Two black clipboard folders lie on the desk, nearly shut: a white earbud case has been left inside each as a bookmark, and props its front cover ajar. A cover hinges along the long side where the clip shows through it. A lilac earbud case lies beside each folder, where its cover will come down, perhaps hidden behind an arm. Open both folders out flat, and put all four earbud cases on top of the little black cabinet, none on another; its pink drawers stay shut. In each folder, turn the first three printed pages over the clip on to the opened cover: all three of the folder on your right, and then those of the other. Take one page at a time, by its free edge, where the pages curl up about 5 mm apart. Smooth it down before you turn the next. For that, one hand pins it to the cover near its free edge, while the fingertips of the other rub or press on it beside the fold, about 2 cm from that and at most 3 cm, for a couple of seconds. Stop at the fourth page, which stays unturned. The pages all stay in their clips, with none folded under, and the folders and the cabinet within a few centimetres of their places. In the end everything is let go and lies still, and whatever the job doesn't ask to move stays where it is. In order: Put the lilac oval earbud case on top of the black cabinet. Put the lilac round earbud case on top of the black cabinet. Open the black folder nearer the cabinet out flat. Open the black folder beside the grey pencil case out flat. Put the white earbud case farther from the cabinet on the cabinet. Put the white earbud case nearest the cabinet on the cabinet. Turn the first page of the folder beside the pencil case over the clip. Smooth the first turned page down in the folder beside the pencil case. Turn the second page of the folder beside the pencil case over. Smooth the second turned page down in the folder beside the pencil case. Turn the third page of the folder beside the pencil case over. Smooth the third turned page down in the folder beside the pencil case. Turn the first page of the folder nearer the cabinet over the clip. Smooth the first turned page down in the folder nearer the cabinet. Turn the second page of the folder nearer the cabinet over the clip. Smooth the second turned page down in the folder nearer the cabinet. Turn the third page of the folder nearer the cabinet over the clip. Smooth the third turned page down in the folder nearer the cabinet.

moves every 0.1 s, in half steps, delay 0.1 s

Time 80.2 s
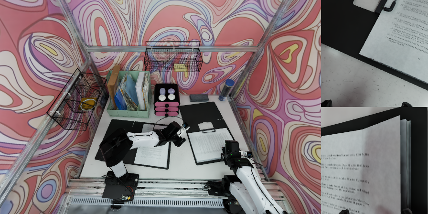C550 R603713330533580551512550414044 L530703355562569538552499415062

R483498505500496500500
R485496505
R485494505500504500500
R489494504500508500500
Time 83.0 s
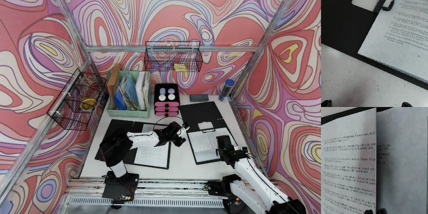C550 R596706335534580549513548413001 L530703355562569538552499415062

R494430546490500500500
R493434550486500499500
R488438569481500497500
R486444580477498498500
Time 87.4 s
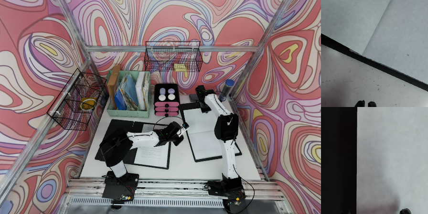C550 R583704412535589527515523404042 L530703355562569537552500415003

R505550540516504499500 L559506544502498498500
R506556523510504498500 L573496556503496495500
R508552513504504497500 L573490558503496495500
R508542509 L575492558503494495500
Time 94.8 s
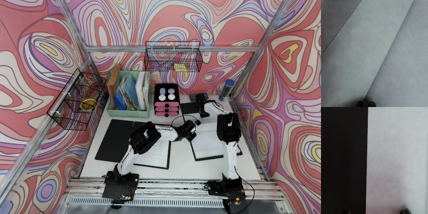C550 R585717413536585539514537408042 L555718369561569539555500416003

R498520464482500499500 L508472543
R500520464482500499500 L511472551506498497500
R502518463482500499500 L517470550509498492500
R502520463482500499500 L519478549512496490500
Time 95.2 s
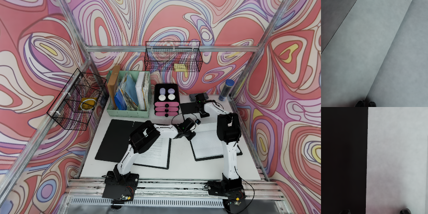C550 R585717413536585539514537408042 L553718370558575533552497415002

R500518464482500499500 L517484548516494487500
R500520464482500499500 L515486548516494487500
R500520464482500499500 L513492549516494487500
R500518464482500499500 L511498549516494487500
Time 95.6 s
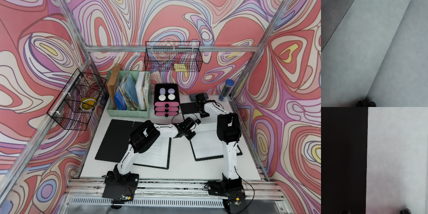C550 R585717413536585539514537408042 L553718370558575532552497414002

R500518464482500499500 L508504547516492487500
R500518464482500501500 L508504547516492487500
R500520464482500501500 L508504547516492489500
R498518466482500501500 L506504546514492489500
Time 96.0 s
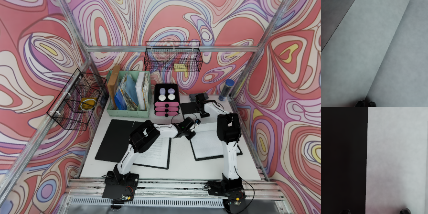C550 R585717413537585539513536408042 L553718370560573532551496414002

R498518466484500501500 L506504546515492491500
R498518466484500501500 L506504544515490491500
R498518466484500501500 L506504544515490491500
R498518466484500501500 L506504544515490491500
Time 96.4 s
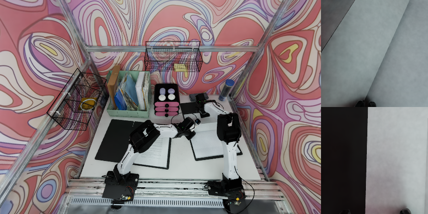C550 R585717413537585539513536408042 L553718370560573532551496414002

R498518466484500501500 L506504544515490491500
R498518466484500501500 L506504544515490491500
R498518466484500501500 L504486534515490493500
R498518466484500501500 L502470524513490494500
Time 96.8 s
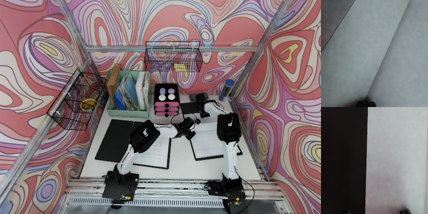C550 R586717413537585539513536408042 L553718370561573532551496414002

R498518466484500501500 L505452519513490494500
R498518466484500501500 L509434517513490494500
R498518466484500501500 L518446531513492492500
R498518466484500501500 L527454548514492487500
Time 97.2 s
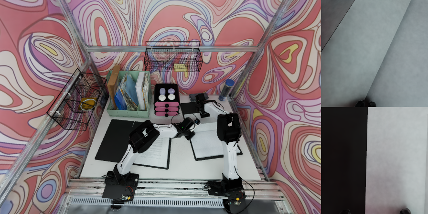C550 R586717413537585539513536408042 L552718370558575533552497415002

R498518466484500501500 L536456554516494485500
R498518466484500501500 L537466550517494483500
R498518466484500501500 L530476545517494481500
R498518466484500501500 L524480544519494480500
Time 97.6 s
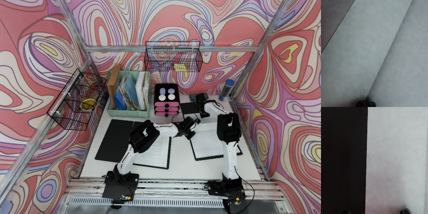C550 R586717413537585539513536408042 L552718370556577532552497415002

R498518466484500501500 L522484545519494480500
R498518466484500501500 L522484545519494482500
R498518466484500501500 L518490545517494483500
R500518467484500501500 L514496544518494485500
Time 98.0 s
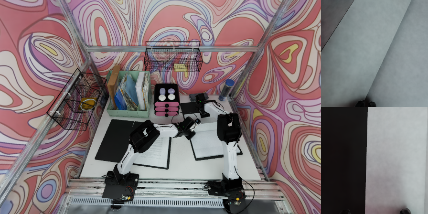C550 R586717413537585538513536408042 L552718370557575532552497415002

R500518467484500501500 L512502543516494485500
R498518468484500501500 L512502543516494487500
R498518468484500501500 L509502541514492489500
R496518468484500501500 L509502541514492489500
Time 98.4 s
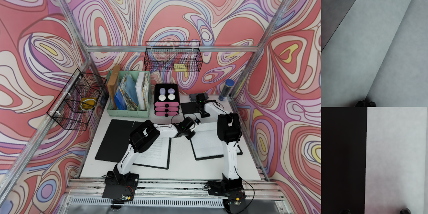C550 R586717413537585538513536408042 L553718371559573533552497414002

R496518468484500501500 L509502541514492489500
R496518468484500501500 L509500541514492489500
R496518468484500501500 L509500539513492492500
R496518468484500501500 L509502539513492492500
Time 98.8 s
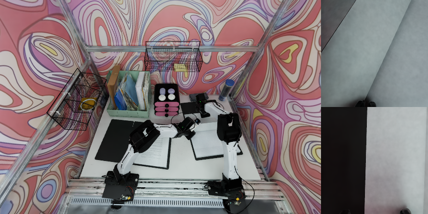C550 R586717413538585538513536407042 L553718371560573533552497414002

R496518468484500501500 L509502539513492492500
R496518468484500501500 L509502539513492492500
R497518470484500503500 L507500539513492492500
R495518470484500503500 L507500537513492492500
R495518470486500502500 L507500537513492492500
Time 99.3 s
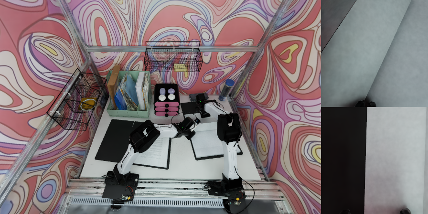C550 R587717412538585537513535407042 L553718371560573533552497414002

R495518470486500502500 L504500524513492492500
R495518470486500502500 L500500510513492492500
R495518470486498502500 L494500501511492494500
R493518471484498503500 L486500490509492496500
R493518473486498502500 L476498488506494499500
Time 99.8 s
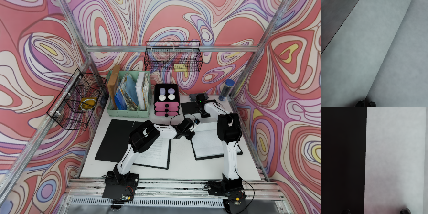C550 R587717412538585537513535407042 L553718371563569536552498415002

R493518473486498502500 L468496490504494501500
R495518472486500502500 L466496492
R493518473486498502500 L466494492
R495518472486500502500 L466494494
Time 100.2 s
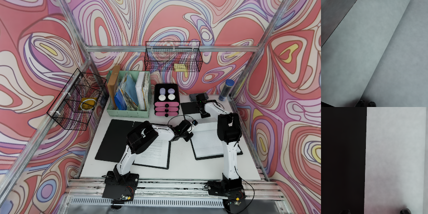C550 R587717412538585537513535407042 L549718369562568538553499415002

R495518472486500502500 L463494497
R493518475486498502500 L465486498
R495518474486500502500 L476464504505498495500
R495518474486500502500 L485450507507498495500
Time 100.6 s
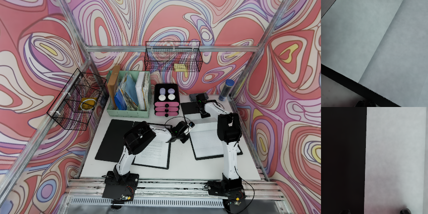C550 R587717412538585537513535407042 L543721366559572537554499416002

R495518474486500502500 L496436511507498493500
R495516474486500502500 L504436513508500490500
R495518474486500502500 L513436518512500488500
R495518474486500502500 L520436521515500483500
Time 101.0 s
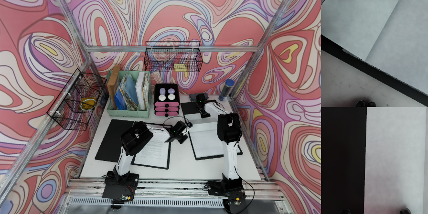C550 R587717412538585537513535407042 L538721365555576535555498416002

R495518474486500502500 L525436524515500481500
R495516474486500502500 L525436524515500481500
R495516474486500502500 L525436524515500481500
R495518474486500502500 L526438522515500481500
R493518475486500502500 L526446518513500483500
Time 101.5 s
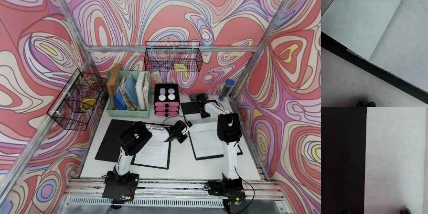C550 R587717412538585537513535407042 L538719366556575536555499416002

R495516474486500502500 L523460514510500486500
R495518474486500502500 L516476511506500491500
R493516475486500502500 L514486508505500495500
R493516475486500502500 L509490506
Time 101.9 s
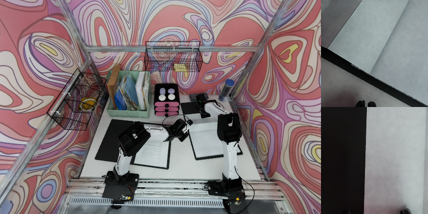C550 R587717412538585537513535407042 L540714367560570539554499416002

R495516474486500502500 L507492505
R493516475486500502500 L504496501
R493516475486498502500
R493516475486500502500 L500504498
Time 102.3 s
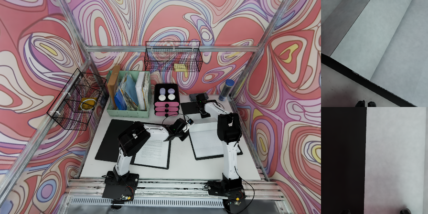C550 R587717412538585537513535407042 L541712368561569539554500416002

R493516475486500502500 L500504498
R495516474486500502500 L500504498
R493516475486498502500 L500504498
R494516477488500502500 L500504498
R494516477488500502500 L498504500
R494516477488498502500 L498504500
R494516477488500502500 L498504500
R494516477488500502500 L500504498
R494516477488500502500 L500504498
R496516478488498502500 L516502507
R497516482488500502500 L534498518
R498516486488500502500 L554498529
R498516488488498502500 L560512528495500505500
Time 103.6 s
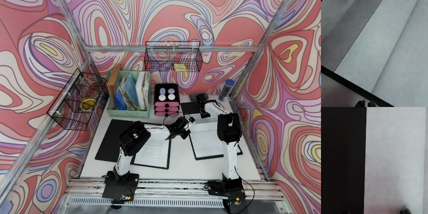C550 R587717412538585536513534407042 L545708371563566541555500416002

R498516490488498502500 L559526522492500510500
R497516494490498502500 L551532515492500510500
R495516495492498501500 L534534506490500510500
R495516495492498501500 L516552501490498510500
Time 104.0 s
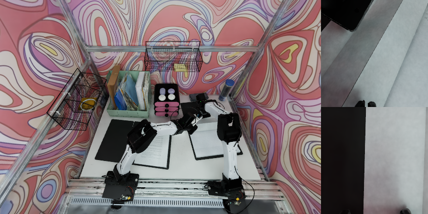C550 R587718411537586535513532406042 L557705377564564542554501416002

R495516495492498501500 L506564501490498510500
R495516495492498501500 L504568499492498510500
R495514495494498501500 L497564496491498508500
R495514495 L493554495493498505500
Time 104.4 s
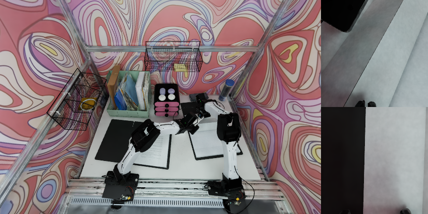C550 R587718411537586534513531406042 L559710379562567541554501416002

R495514495 L493544495494498503500
R497514494 L491544496
R497514494 L489550494494498503500
R497514494 L484558493495498505500
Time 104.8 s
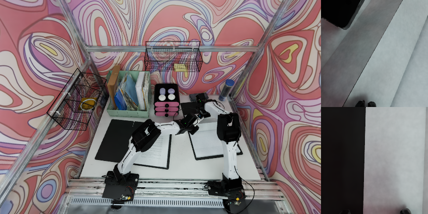C550 R587718411537586534513531406042 L559711379563566541554501416002

R497514494 L484562491493500505500
R497514494 L486556492493500505500
R497514494 L490550492495500505500
R497514494 L491544494495500505500
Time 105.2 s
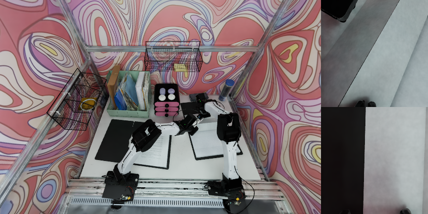C550 R587718411537586534513531406042 L559713378562567541554501416002

R497514494 L489546494495498505500
R497514494 L488546492493498505500
R497514494 L488546492493500505500
R497514494 L488544492493500505500
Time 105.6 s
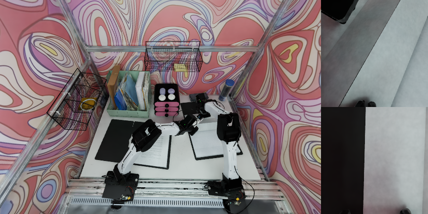C550 R587718411537586534513531406042 L559713378563566541554501416002

R497514494 L488544492493500507500
R499514494 L486542492494498509500
R499514492494500501500 L484540493492498510500
R498514490494500499500 L484538493492498510500
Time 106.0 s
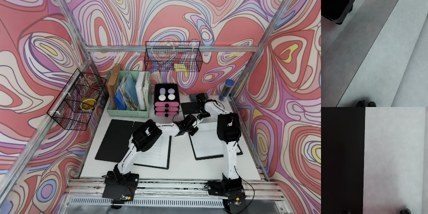C550 R586718412537586535513532406042 L560714378565564541554500416002

R498514490494500499500 L484538491492498510500
R500514490494500499500 L484536491492498512500
R500514488492500499500 L482538491492498512500
R500498500492500499500 L482538491492498512500
R498482513492500499500 L484536491492498512500
R497478527494500499500 L482534491494498511500
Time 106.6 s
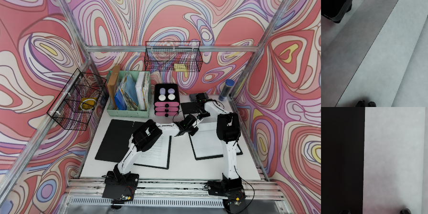C550 R586718413537587534513531406042 L560714378565564541554500416002

R495478531 L484530491494500509500
R500476533 L484522493494500509500
R501484526 L484522493494500509500
R500490522510500500500 L484520493494500509500
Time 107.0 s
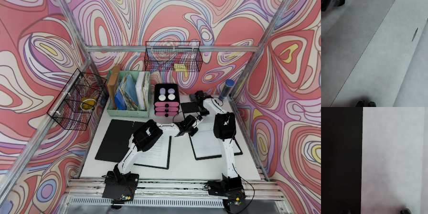C550 R585718415536589527513524404042 L559716378564565541554500416002

R499494518512500500500 L486520492494500509500
R501494518512500500500 L486520492496500509500
R500498514512500500500 L487518494495500507500
R502504512512500500500 L487518494495500507500
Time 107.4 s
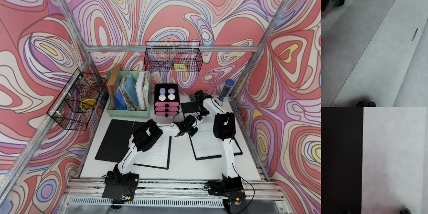C550 R585718415536589527513524404042 L559716378564565541554500416002

R501508508512500500500 L489518494495500507500
R501512508510500498500 L489518494495500507500
R501512508508500499500 L488516492495500507500
R501512508506500499500 L489516494495500507500
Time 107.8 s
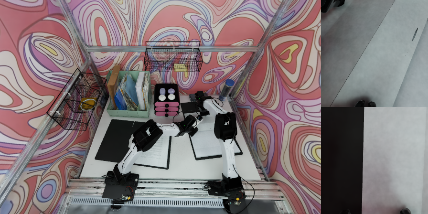C550 R585718415536588530513527405042 L559716378564565541554500416002

R501512508 L489518494495500507500
R499512508 L489516494495500507500
R499514506 L489516494495500507500
R501514506 L489518494495500507500
R501514506 L489518494495500507500
R501514506 L488518492495500507500
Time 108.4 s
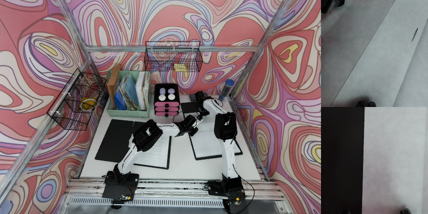C550 R585718415536588531513527405042 L559716378564565541554500416002

R499514506 L489516494495500507500
R499514506 L488516492495500507500
R501514506 L489518494495500507500
R501514506 L489518494495500507500
R501514506 L488518492495500507500
R499514506 L489518494495500507500
R499514506 L489518494495500507500
R499514506 L489516494495500507500
R501514506 L488516492495500507500
R501514506 L488516492495500507500
R501514506 L489516494495500507500
R499514506 L489516494495500507500
R499514506 L489518494495500507500
R501514506 L488518492495500507500
R501514506 L489518494495500507500
R499514506 L488518492495500507500
R499514506 L488518492495500507500
R499514506 L489518494495500507500
R501514506 L489518494495500507500
R501514506 L489516494495500507500
R500498502 L489516494495500507500
R501482496 L488518492495500507500
R501452494 L498504498495500507500
R503424491 L507492503495500507500
R502416489 L507488503495500507500
R505398493506502499500 L502454502
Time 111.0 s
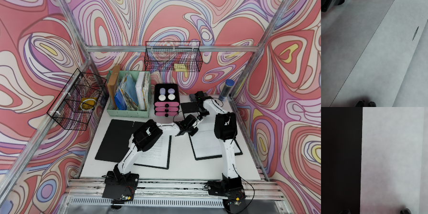C550 R585718412535590526514523404042 L559716378561568539554500416002

R505376507516502497500 L496418499
R507378519522502496500 L473416485
R508392521524502496500 L451412474505500493500
R510406523526502495500 L442406472510500486500
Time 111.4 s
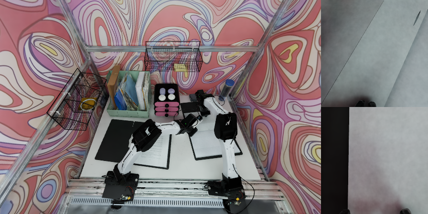C550 R584714410534591522514518403042 L554717375556575535554499416002

R509406527528502495500 L472400493515500479500
R508406531530502495500 L484392501519500472500
R507406529530502497500 L493384505525500467500
R509412529528502495500 L490382502527500467500
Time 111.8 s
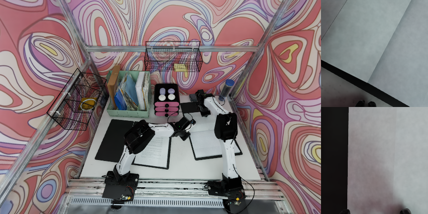C550 R585713409534591522514519403042 L540719367549582531555499417002

R510430525522502496500 L504372513528500463500
R507460517513502496500 L525372524529502460500
R504488509506502497500 L529378527529502460500
R502504502 L531384527528502463500
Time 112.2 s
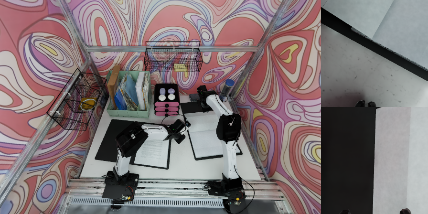C550 R585702413536588532513529405042 L532717362548582531556498417002

R502506500 L531386525528502464500
R500506500 L534384529528502464500
R498508500 L536386530528502464500
R498508500 L536388530528502464500
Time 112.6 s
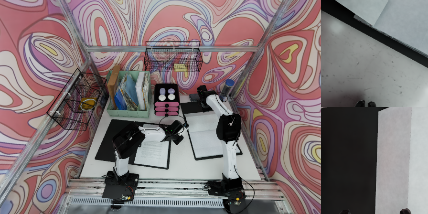C550 R586702413536588532513529405043 L528717360548582531556499417002

R500508500 L534390530528502464500
R500506500 L536390530528502464500
R500506500 L542388533528502464500
R498506500 L549388536528504464500
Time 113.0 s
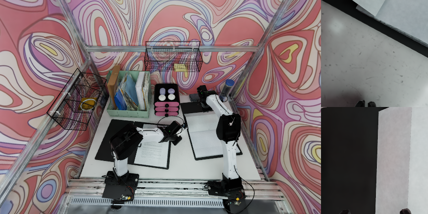C550 R586702413536587532513529405043 L526717359548582532556499417002

R498508498 L551390538528504464500
R498508498 L549392538528504464500
R500508498 L551390538528502464500
R500508498 L551390538526502465500
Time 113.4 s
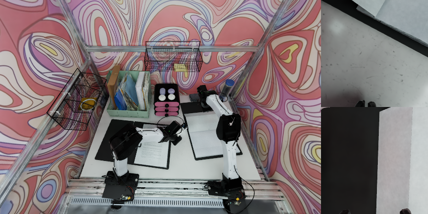C550 R586701413536587532513529405043 L526716359549581532556499417002

R500508498 L549398534525502467500
R500508498 L542418529521502472500
R500508498 L535444524517502479500
R500508498 L525466516509502484500
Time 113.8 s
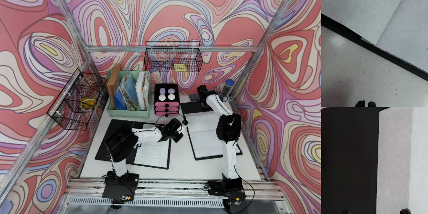C550 R586702413536587532513529405043 L530706363557572538555500417002

R500506498 L516480511504500491500
R500504498 L509488506503500493500
L505496503
hold
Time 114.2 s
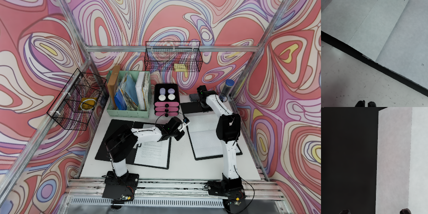C550 R586702413536588532513529405043 L532703364561568540555500417002

L498506498
L495508497
L495508497
L495508497
L495508497
L495508497
L495508497
L495508497
L497508496
L498506498
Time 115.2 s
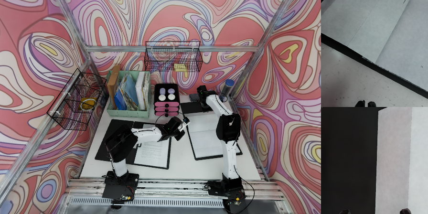C550 R586702413536588532513529405043 L533703364561568540555500417002

L498504498
L498504498
hold
hold
